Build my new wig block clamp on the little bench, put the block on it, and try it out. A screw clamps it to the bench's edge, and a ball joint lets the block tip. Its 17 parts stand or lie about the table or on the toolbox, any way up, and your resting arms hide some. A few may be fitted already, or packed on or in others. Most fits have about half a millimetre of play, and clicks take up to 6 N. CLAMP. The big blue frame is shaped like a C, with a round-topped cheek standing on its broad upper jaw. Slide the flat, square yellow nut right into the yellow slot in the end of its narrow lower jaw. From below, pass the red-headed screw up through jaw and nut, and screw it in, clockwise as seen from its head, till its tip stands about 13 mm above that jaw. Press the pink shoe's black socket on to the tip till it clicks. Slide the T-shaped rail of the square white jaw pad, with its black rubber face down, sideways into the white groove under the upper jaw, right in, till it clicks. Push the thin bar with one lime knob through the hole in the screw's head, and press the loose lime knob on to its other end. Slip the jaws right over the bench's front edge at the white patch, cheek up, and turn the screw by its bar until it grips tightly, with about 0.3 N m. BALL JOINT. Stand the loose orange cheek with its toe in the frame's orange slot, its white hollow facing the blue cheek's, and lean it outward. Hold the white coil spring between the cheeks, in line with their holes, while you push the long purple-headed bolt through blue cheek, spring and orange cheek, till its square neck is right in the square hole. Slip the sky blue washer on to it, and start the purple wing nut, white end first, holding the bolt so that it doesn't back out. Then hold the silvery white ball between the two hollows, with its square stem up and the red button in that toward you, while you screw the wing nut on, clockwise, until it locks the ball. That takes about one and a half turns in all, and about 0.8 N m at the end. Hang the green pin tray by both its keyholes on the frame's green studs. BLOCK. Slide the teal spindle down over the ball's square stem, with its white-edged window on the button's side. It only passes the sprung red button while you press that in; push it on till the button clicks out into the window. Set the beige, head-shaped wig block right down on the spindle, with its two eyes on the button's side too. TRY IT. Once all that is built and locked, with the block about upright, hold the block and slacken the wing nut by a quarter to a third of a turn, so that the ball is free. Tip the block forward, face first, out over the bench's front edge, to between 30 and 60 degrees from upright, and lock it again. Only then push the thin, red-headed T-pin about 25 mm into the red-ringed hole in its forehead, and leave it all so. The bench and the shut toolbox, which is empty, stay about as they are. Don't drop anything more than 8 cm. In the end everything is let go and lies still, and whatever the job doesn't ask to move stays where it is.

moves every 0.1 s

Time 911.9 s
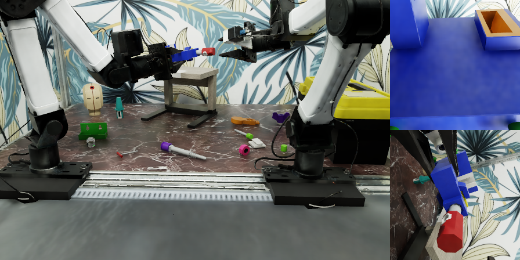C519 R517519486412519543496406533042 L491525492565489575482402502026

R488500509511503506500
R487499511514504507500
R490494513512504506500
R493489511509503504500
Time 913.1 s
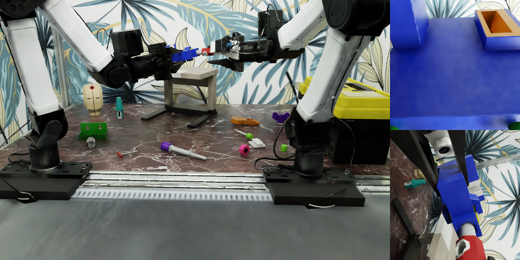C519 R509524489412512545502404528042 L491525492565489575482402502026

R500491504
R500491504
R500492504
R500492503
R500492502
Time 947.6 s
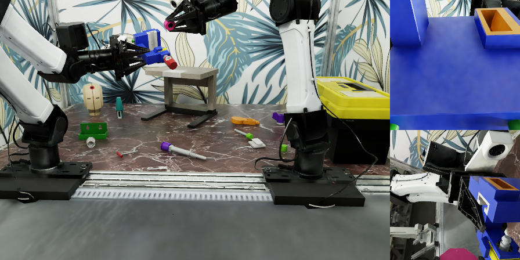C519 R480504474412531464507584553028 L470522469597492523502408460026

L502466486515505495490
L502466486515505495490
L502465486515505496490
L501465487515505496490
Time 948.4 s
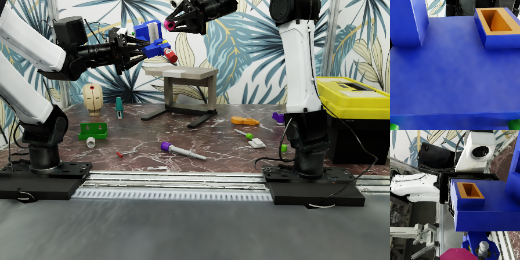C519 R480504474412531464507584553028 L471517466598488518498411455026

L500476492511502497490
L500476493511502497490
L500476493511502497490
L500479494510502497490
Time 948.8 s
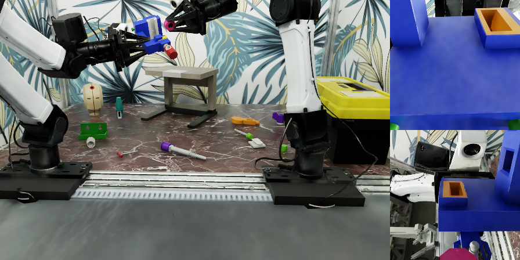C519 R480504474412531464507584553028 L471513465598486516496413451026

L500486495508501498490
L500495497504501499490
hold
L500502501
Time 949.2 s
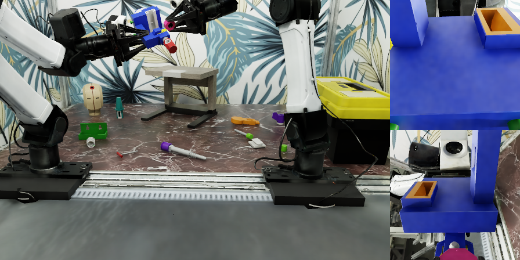C519 R480504474412531464507584553028 L471510463598483513493416446026

L500503502
L500503503
L500503502
L500503502
L500503502
L500503502
L500503502
L500503502
L500502501
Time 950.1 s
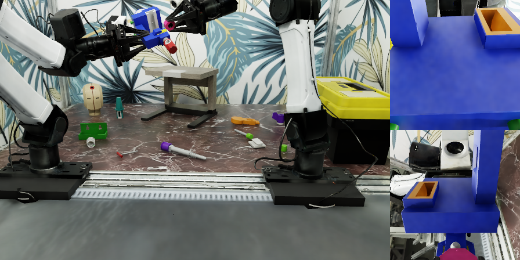C519 R480504474412531464507584553028 L472510464598484513493416446026

L500502501
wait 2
R495501500502500500490
R491501499504500501490
R488502498503500501490
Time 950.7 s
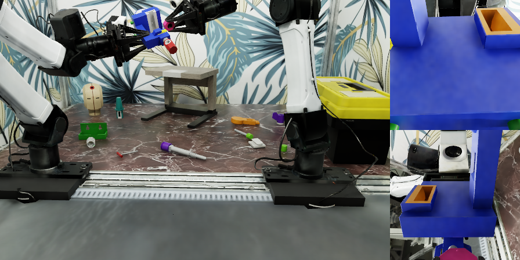C519 R480504475412531465507584554028 L472510464598484513493416446026

R488503495
R488499492503500500490
R489497491503501501490
R491494489503501501490
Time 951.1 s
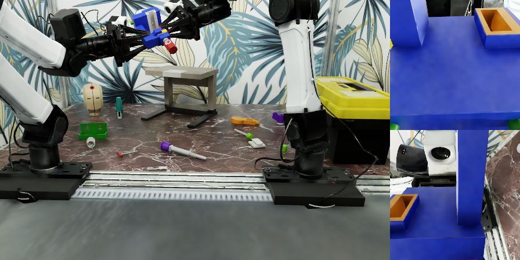C519 R476508474412532465509584553028 L472511464598484513493416446026

R492492488503501501490
R493490490503501501490
R494491490503500501490
R495493489
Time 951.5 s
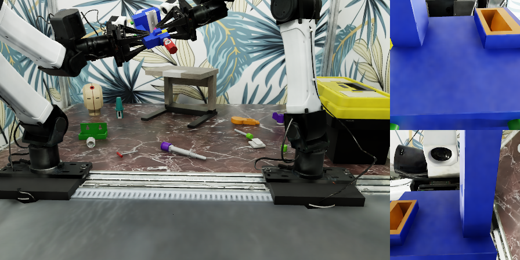C519 R473508473412533465510584554028 L472511464598484513494416446026

R495494488502500501490
R496493488
R498491491
R500489493503500502490
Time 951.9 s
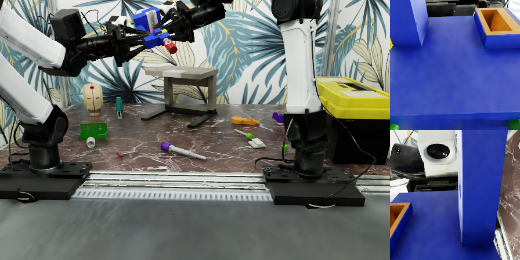C519 R472509472412533465511584553028 L472511464598484513494416446026

R501489493503500502490
R501490492503500502490
R501490492503500502490
R501490493503499502490
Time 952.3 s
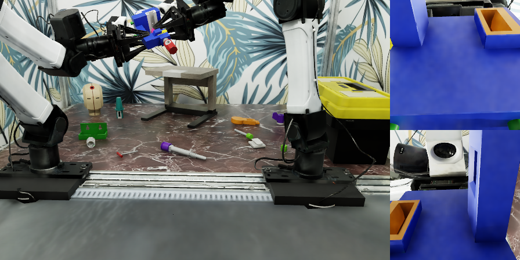C519 R472508471412533466510584554028 L472511464598484514494416446026

R500493496
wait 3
R501501499
R502503498
R502504497
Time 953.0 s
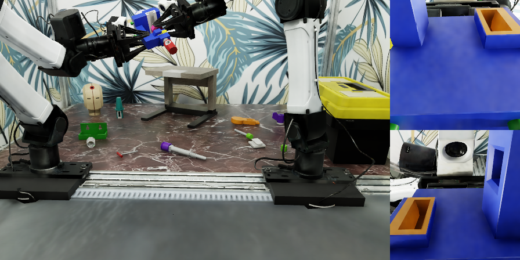C519 R472507470412533466510583555028 L472511464598484514494416446026

R503505495
R504504494
R504503493
R503503492502501502490
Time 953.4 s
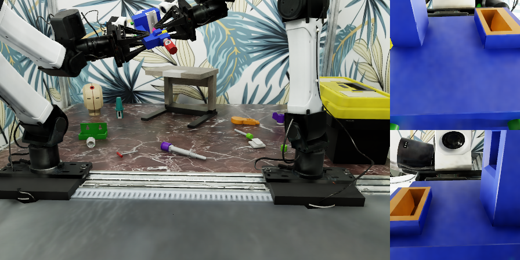C519 R473508469412533466510583554028 L472511464598484514494416446026

R503504492
R503505491499502501490
R502505491497502500490 L499498501
R502507489495502499490 L499498502
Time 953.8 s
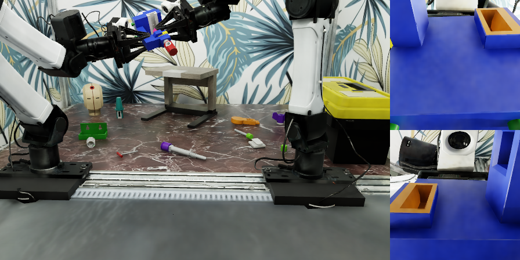C519 R474509467410531469509581558028 L472512463598485512493416447026

R503508488493502499490 L499497502
R503509486492501498490 L499497503
R504510485491501498490 L499497504
R503510485491500498490 L499497503
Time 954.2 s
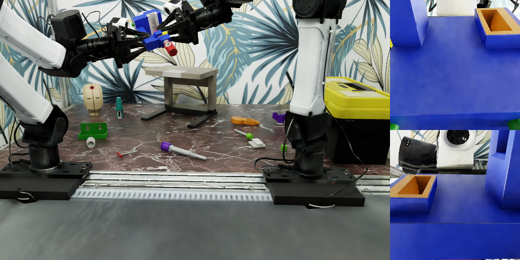C519 R475509466409530472509582557028 L472512462598485511493415447026

R504512482490500497490 L499496503
R504512482489499496490 L499497504
R504513482489498495490 L498496504500497499490
R503512483489497495490 L498496505501496499490
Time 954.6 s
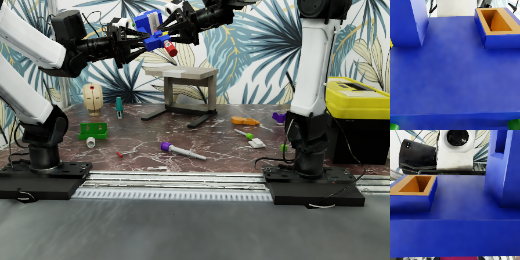C519 R475509466408529474510582556028 L472512462598485510493415447026

R503512483489497495490 L498496505500497499490
R504511487489496494490 L498496505500497499490
R505510491488495493490 L498496504500497499490
R503506497491494494490 L498496504500497499490
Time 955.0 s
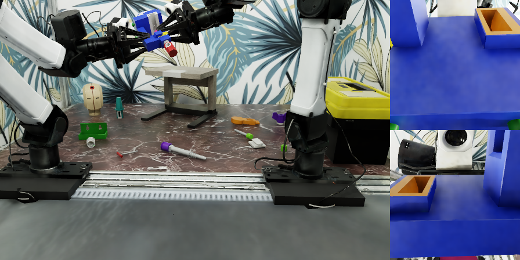C519 R475509466408531474512582555028 L472512462598485511493416447026

R501503501494493495490 L498496504500497499490
R499501505497493497490 L499498504
R499499507498493498490
R501501503497494499490 L501500499
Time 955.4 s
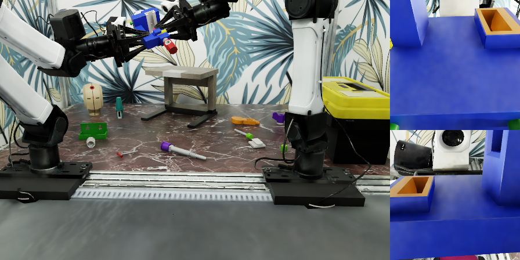C519 R474508468411534471513581557028 L471511464597483516494416447026

R502502500496495500490 L502501496500503501490
R503503497496496500490 L503501493500505501490
R503502497495497500490 L503501493500505501490
R503502498495497500490 L503501494500504501490
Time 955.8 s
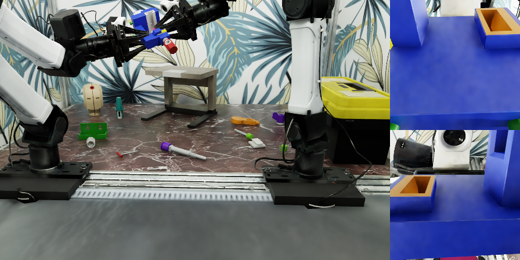C519 R474508468411535470512581558028 L471511465597483516495416447026

R503502498495497501490 L503501494500504501490
R502502499495498501490 L502501495500503501490
R501502499497499500490 L501501497
L501501498
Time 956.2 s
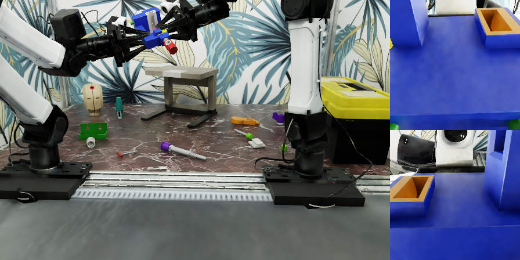C519 R474508467412533466510583555028 L472511464598484514494416447026

R500502502 L501501498
R500501502
R499501502
R499500502
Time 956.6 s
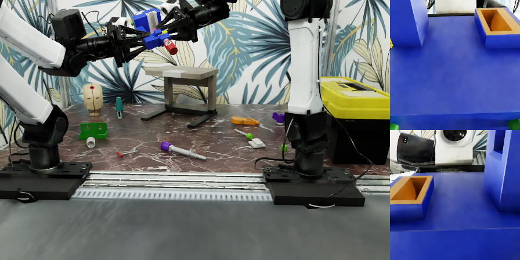C519 R474509467412533465510584554028 L472511464598484514494415447026

R499500502
R500500502
R500500502
R500500503
R499499503500499499490
R498498505501499499490
R498497506502498500490
R498496506504498501490 L500501498
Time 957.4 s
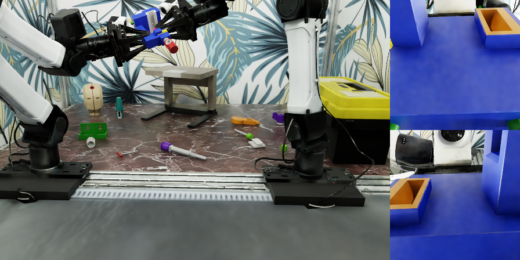C519 R474508468413534464511584553028 L472510464597484515494415447026

R497495507505498502490 L500501498
R497496506505499502490 L500502497
R498497505504499502490 L501502496
R498497504504499502490 L501503496
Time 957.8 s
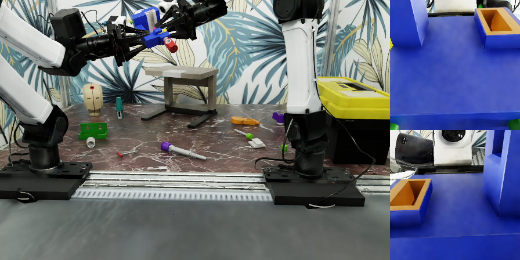C519 R473508468414535463510584554028 L471510465597483516494416447026

R498497505504500502490 L501502496
R498497504504500503490 L500502497
R498497505504500503490 L500502497
R498497505504500503490 L500502497
